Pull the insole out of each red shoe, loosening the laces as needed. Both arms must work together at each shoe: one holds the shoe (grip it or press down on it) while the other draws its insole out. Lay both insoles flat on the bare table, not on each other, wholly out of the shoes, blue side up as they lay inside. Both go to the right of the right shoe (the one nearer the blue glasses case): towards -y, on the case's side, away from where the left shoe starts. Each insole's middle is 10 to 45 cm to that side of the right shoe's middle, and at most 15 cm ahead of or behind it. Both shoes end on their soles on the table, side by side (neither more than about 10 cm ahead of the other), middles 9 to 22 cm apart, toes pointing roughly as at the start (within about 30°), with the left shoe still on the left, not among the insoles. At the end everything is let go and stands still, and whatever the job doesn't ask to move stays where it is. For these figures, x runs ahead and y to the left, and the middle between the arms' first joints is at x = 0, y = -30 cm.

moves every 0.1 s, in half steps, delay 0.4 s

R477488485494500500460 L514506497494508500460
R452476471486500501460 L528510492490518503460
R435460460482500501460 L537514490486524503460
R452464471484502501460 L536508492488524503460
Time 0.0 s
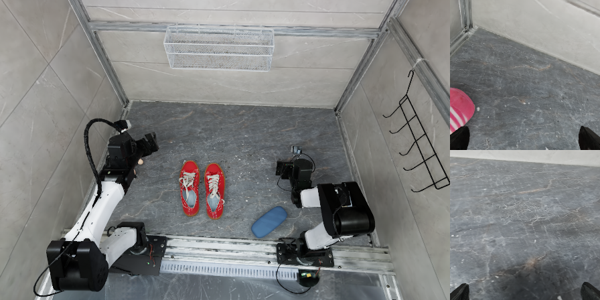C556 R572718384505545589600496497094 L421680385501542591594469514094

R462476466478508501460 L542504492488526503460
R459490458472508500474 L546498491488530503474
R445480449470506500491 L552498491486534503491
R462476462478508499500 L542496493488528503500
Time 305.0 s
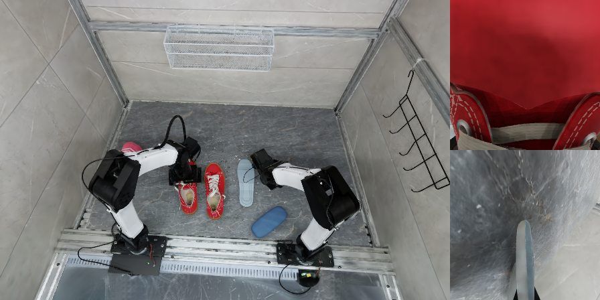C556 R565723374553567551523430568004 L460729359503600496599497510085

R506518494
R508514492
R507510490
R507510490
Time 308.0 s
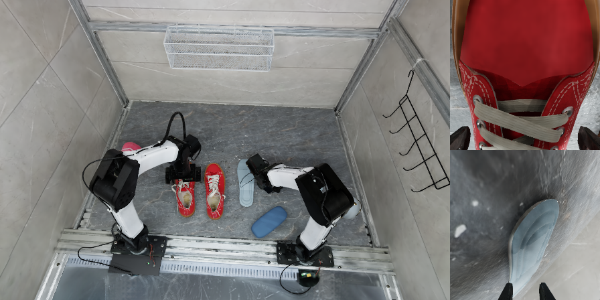C556 R560720367554569549522433571023 L459719360499600495599501510093

R501452476504506498500 L489460489
R509470489504506500500 L489486487
R504476498506504502500 L494492494
R500476504508504504500 L498492500
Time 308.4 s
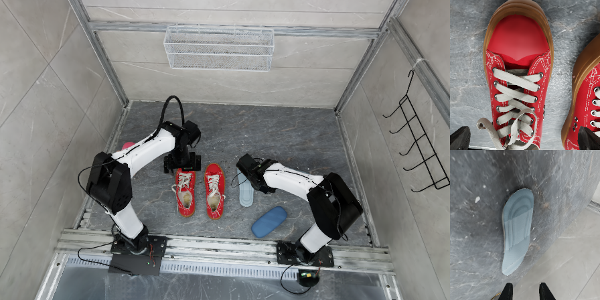C556 R554710361553568550522432570023 L460705362500600497599500510093

R498476506510502503500 L500492504504502496500
R496476508508502504500 L502494504504502496500
R496482508508500502500 L504494502504502496500
R496490506 L504498502
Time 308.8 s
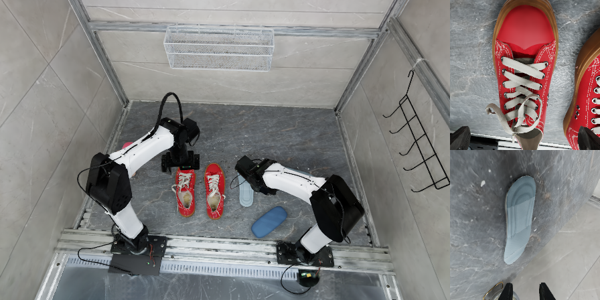C556 R556709359556568547522433570023 L459704360498600494599503510093

L504500502
L504504502
L502504502
L502504500
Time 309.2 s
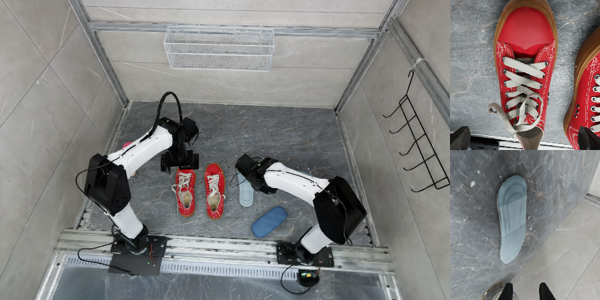C556 R555706360555567550524430567023 L458703361499600495600501509093

L500504500
L500504498
hold
hold
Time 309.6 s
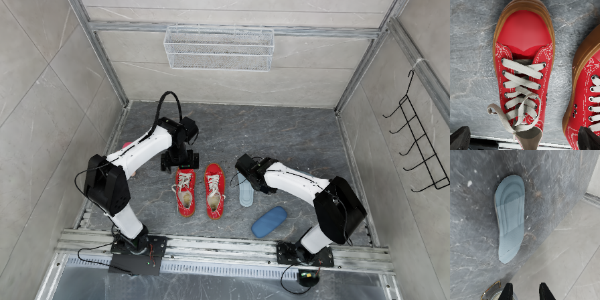C556 R555706360555567550524430567023 L459703361500600496600501509093

hold
hold
hold
hold
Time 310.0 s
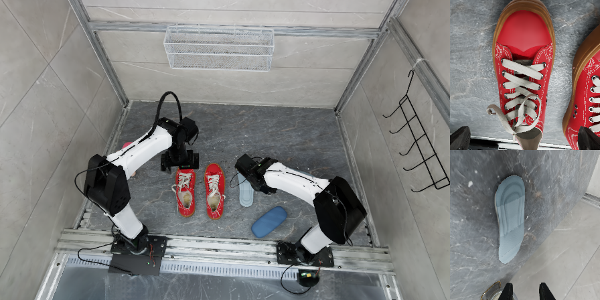C556 R555706360555567550523430567023 L459703361500600496600501509093

hold
hold
hold
hold
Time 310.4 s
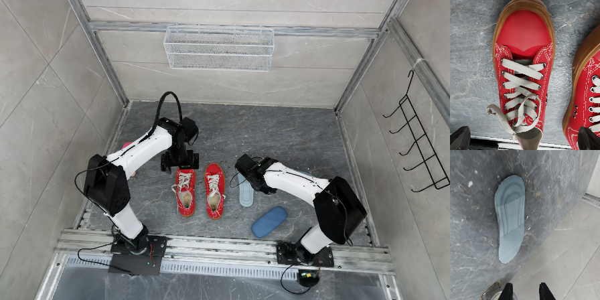C556 R555706360555567550523430567023 L459703361500600496600501509093

hold
hold
hold
hold
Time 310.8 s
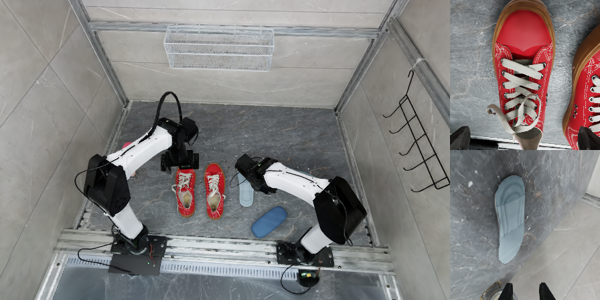C556 R555706360555567550523430567023 L459703361500600496600501509093

done
